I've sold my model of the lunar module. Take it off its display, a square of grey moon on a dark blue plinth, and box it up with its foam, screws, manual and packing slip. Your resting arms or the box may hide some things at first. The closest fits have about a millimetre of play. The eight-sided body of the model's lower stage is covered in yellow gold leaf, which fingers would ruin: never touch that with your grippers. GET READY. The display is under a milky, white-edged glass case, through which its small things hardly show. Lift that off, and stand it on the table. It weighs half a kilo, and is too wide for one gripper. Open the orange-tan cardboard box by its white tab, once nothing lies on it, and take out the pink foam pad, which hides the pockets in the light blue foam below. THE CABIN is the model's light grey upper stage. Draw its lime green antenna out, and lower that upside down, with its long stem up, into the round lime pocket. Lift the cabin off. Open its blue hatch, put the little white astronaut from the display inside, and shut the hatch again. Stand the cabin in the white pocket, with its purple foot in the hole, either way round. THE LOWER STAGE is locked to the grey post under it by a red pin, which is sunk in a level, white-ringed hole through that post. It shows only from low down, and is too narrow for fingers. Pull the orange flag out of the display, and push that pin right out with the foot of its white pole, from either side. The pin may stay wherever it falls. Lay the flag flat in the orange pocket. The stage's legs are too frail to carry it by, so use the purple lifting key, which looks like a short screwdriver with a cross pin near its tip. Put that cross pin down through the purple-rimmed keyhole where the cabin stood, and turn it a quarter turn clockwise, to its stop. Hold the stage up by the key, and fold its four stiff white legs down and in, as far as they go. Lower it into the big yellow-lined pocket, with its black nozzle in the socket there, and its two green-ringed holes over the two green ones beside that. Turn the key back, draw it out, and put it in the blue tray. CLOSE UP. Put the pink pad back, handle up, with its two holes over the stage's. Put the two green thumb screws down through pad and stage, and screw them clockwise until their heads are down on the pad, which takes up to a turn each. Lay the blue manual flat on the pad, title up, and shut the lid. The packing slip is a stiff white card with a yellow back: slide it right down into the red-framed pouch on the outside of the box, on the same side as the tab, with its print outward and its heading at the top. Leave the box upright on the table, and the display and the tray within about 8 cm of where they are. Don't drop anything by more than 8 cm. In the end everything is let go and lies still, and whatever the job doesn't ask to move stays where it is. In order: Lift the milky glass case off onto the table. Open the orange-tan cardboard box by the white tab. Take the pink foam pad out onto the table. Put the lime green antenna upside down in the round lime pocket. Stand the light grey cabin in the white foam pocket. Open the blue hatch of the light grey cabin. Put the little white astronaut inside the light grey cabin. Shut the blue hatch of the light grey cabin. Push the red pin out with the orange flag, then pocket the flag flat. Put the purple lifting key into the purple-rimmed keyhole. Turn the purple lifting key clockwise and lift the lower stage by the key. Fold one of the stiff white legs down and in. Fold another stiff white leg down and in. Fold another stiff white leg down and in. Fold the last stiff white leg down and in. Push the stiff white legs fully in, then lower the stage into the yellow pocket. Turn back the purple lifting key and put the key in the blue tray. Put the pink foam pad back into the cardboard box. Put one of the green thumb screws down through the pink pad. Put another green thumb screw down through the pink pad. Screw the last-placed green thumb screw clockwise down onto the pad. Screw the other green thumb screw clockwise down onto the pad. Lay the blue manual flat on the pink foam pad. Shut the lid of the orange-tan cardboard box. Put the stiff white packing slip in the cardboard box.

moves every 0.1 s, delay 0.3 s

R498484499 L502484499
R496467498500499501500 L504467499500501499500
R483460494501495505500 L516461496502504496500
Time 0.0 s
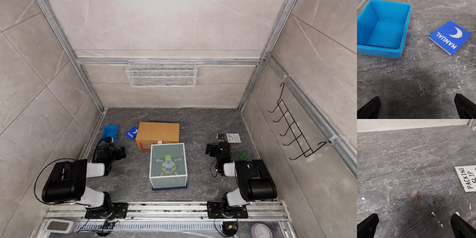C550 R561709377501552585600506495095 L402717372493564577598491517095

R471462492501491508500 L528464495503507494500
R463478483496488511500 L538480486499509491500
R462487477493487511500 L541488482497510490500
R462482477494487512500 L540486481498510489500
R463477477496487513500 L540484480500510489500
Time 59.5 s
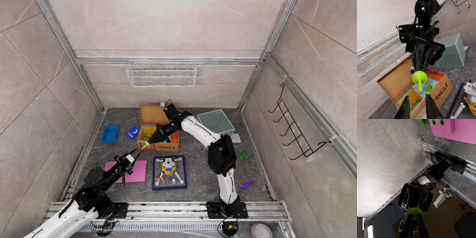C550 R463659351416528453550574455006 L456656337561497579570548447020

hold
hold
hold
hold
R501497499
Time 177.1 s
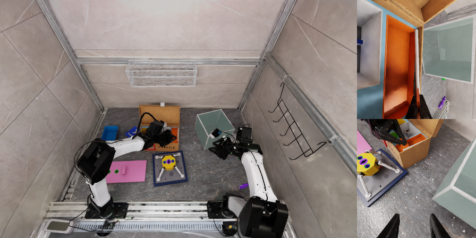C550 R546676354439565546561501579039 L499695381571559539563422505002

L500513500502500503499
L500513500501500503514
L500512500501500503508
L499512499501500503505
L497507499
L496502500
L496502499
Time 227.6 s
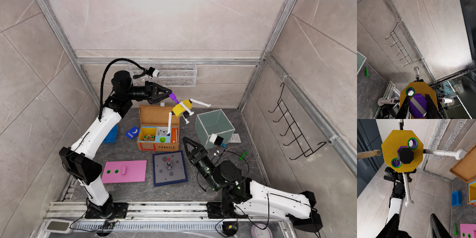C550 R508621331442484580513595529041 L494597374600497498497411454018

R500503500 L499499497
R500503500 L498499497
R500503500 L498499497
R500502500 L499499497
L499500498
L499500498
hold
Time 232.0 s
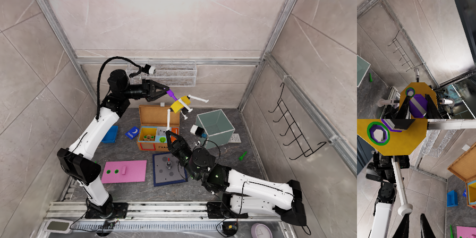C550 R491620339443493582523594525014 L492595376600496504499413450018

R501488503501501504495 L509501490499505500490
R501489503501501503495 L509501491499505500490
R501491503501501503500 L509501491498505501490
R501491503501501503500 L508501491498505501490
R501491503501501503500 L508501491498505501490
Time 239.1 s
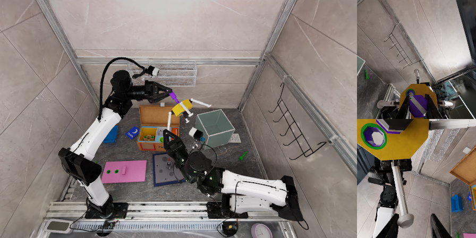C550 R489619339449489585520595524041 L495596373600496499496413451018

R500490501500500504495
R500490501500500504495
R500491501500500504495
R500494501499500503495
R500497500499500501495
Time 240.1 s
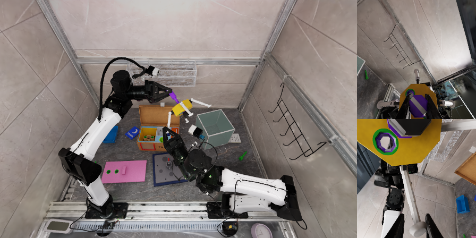C550 R489616339449486585516596525026 L495596373600496499496413451018

R500503500500500499495
R500503500500500499495
R500502500500500499495
R500503500500500499495
R500503500500500499495
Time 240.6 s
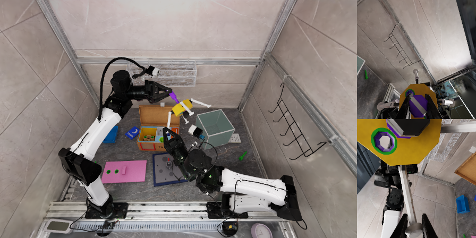C550 R489616339449486585516596525018 L495596373600496499496413451018

R500503500500500499508
R500503500
R500503500
R500502500
hold
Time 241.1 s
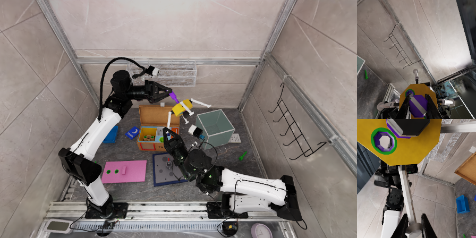C550 R489616339449486585516596525018 L495596373600496499496413452018

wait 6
R503500501498498502500
R506499502496497505500
R509497504494495508500
R511497505492495510500
R519496506493493508500
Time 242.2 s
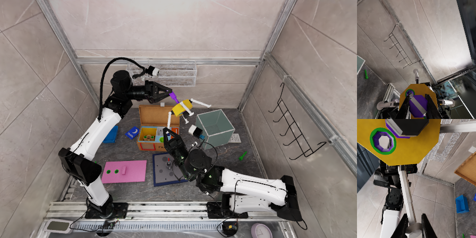C550 R489616339448487585516596525018 L495596373600496499496412452018

R526495506494492506500 L500500497
R533492508495490504500 L500500496
R535489509496489503500 L501500495499503501490
R535487512497489503500 L501501495499503501490
R536484515496489503500 L501501494499504501490
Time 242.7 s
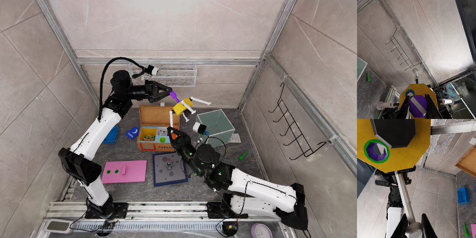C550 R494616341438490578510597520018 L495595374600496502497413450018

R528484513496495504500 L500500493499505501490
R520485509497501505500 L500500491499505501490
R512487506497504505500 L500499490499506501490
R511488507498506505500 L500499491499505501490
R511488508499507504500 L500498493500504500490
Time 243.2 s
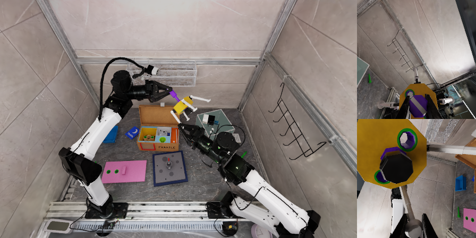C550 R503615344424494564509598519019 L495596376600496504499413450018

R512488510499508504500 L500497494
R512488510500508504500 L500496495
R511489510501508504500 L500496495
R510490509501508503500 L500496495
R509490509501508503500 L500497495
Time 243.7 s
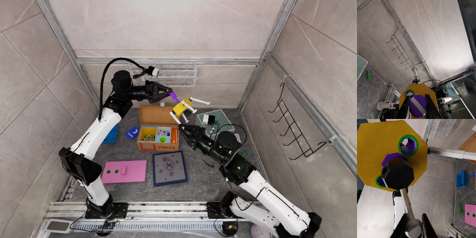C550 R503615343422495562507598517019 L495597375600497502498412452018

R509490509502508503500 L500496496
R509491509502507503500 L500497496
R508492508502507503500 L500497496
R508493508502506502500 L500498497
R507493507502506502500 L500499497
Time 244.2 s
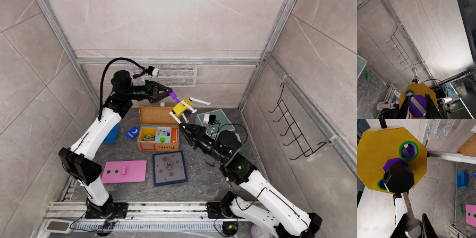C550 R504614343423495563507598516019 L495596374600497501498412452018

R507494507502506502500 L500498497
R507494507502506502500 L500499497
R507494507502506502500 L500499497
R502494500502506502500 L501499497
R497495494501506502500 L501499497
R493496489501506502500 L501499497
R490497486502504502500
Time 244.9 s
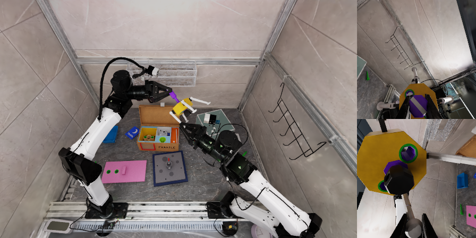C550 R504614344423495564507598516019 L495596374600496501497413451018

R488499483502502501500 L500500503
R486500481 L500500505501497500490
R486500482502499501514 L500499508501495500490
R486501482503497501506 L501499509501494499490
R487503482503495500506 L501501511500494500490
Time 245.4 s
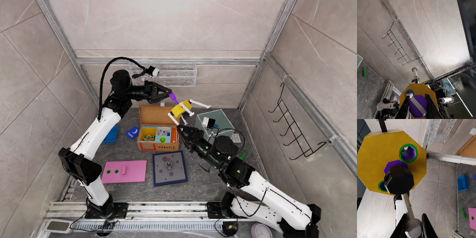C550 R502614340428494570506599515019 L495596371600497495495412452018

R487506481502493499500 L501503511499494500490
R492511478502492497500 L500503510499494500490
R497514474502491497500 L501503508499496500490
R502518474504496496500 L501504505
R504522477506502494500 L501504503
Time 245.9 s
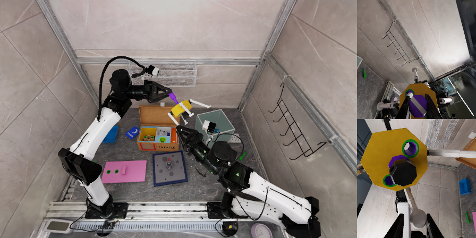C550 R502612338434492574504599515028 L495595371600496496495413451018

R504525482508510491500 L500504501
R507522487510516490500 L500504501
R507512492515515482500 L501504500
R510501495521512475500 L501504500
R508488496527506464500 L501503500
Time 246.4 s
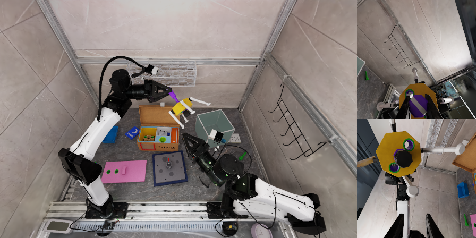C550 R508616331441489580505598518028 L495595373600496499496413450018

R503485493530500455500
R498482492532496448506
R494480491533494444506
R489482488533491441506
R485485487532489439500
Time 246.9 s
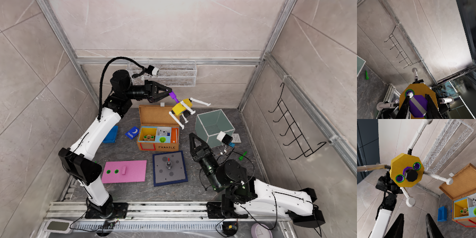C550 R516614333457485589539586533030 L495595373600496499497413451018

R484487486532488438500
R484488486532488438500
R482491486531488437505
R480493486530488437505
R475502486522486451500
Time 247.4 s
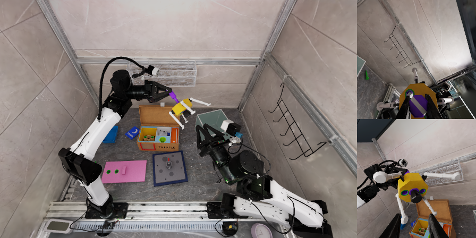C550 R522603334455483588581534548036 L495595373600496499497413451018

R472510486513485466500
R471516487507485478500
R473513487504485486500
R476509487503486490500
R478507487503486493500
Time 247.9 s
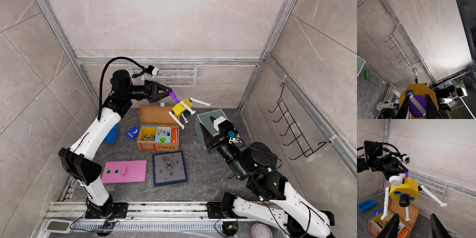C550 R524598334449488585585478548041 L495595373600496499497413451018

R481506489502488495500
R483505491501490497500
R487505493500492498500
R491505497500495498500
R495504499
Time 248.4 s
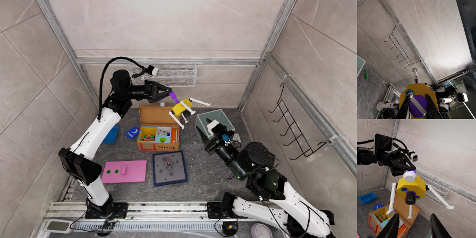C550 R520599332443490581579469552041 L495595373600496499496413451018

R498503500
hold
R502500501
R502499501
R502499501
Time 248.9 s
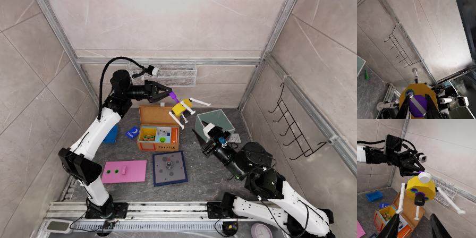C550 R517601330437491577575467557041 L495595373600496499497413451018

R502499501
R502498501
R501499500
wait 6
R499489503499498502500
R497480506499496502500
R494474508499494503500
R489474507498492503500
R484481506498492502500
R483485508498493501500
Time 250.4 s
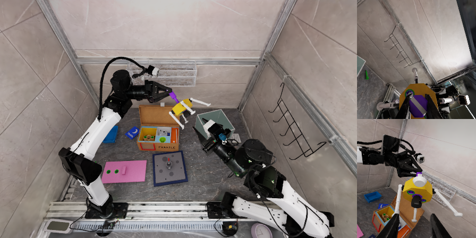C550 R518598333438491578576468556041 L495596373600496499497413451018

R484488509499495501500
R486488510499497501500
R491489505500497502500
R497489500500498503500
R502490497501498503495
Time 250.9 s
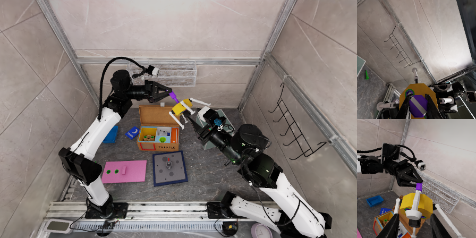C550 R512592338435492575573469560041 L495596373600496499497413451018

R502489496501499504495
R503489496501499504495
R503489496501499504495
R504490497501499503495
R503492497501499502495
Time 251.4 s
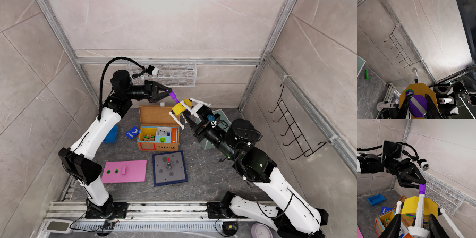C550 R509593340434495575572468562036 L495596373600496499497413451018

R502495498501500501495
R500499499500500500495
R499501500500500500495
R499501501500501500495
R499501501500501500495
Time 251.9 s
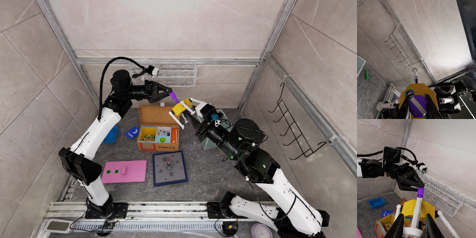C550 R510590339433492574572470562028 L495596373600496499497413451018

R499501501500500500495
R499501501500500500495
R499502501500500500495
R499502501500500500495
R499502501500500500495
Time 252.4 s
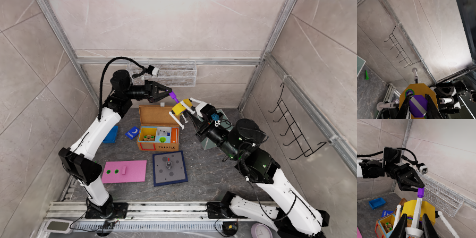C550 R510590339433492574572470562020 L495595373600496499497413451018

R499502501500500499495
R499502501500500499508
R499502501
R499502501
R499502501
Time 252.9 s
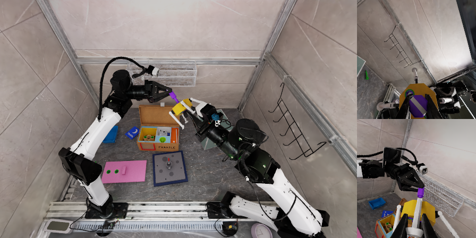C550 R510590339433492574572470562018 L495595373600496499497413451018

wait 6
R501507503497498503500
R501514505495497505500
R501520508493495507500
R500523508490494509500
R501530510493494509500 L499496497
R502537511495495508500 L498494496
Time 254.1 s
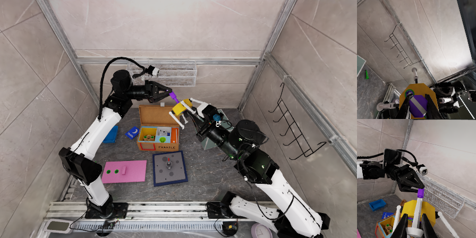C550 R511591340432489573572472563018 L495596374600497499497412452018

R503542515499496508500 L498494495503501499490
R502543519500496508500 L498494495
R500541523502496509500 L499494494
R499537525504496511500 L499494494
R500526519501498508500 L499494494
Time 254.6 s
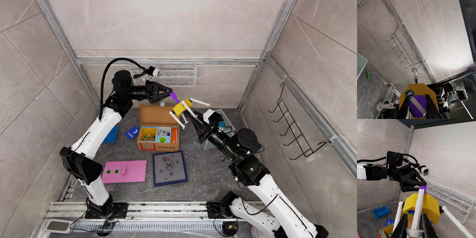C550 R513599342429478567571478567019 L495597375600498501498412453018

R500520516497500505500 L498495494
R500518515492501501500 L498496494498502499490
R500521515490502499500 L499497494497502500490
R500523516489502498500 L499499494497502500490
R500524516488503497500 L499500495497502501490
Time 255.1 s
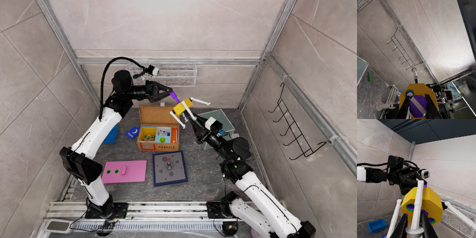C550 R513605345429461559569477568019 L495596375600497501498414449018

R500524516489503497500 L499499495497501501490
R500525516489503497500 L499500495
R498518510489503497500 L499499495
R496511503489503496500 L498499496
R494504497489504496500 L499498495
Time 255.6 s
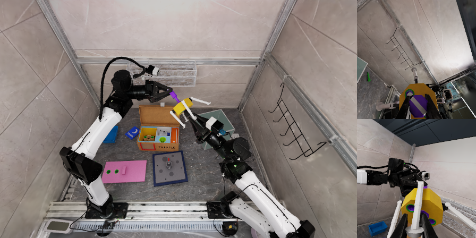C550 R513604345429459557569477569019 L495596375600496501497414450018

R494497493490504496500 L499498496
R494495492492505496500
R495493492493505496500 L501502506503498500490
R497495494493505496514 L502506511503498500490
R498493494495504497506 L503507513502496500490
